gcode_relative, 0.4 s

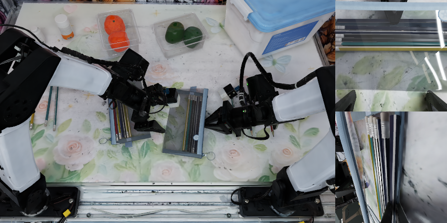R 222 -134 14, 11 81 -58, -11 -57 -81, 6. L 245 -9 14, -11 -68 -72, -99 16 0, 90. Camera -119 -8 704, 48 -2 -88, 0 -100 2

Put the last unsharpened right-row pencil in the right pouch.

T1 G91 G1 X0.1 Y-0.3 Z-0.6 A0.0 B0.0 C0.0 S0.0
T2 G91 G1 X0.0 Y0.0 Z0.0 A0.0 B0.0 C0.0 S90.1
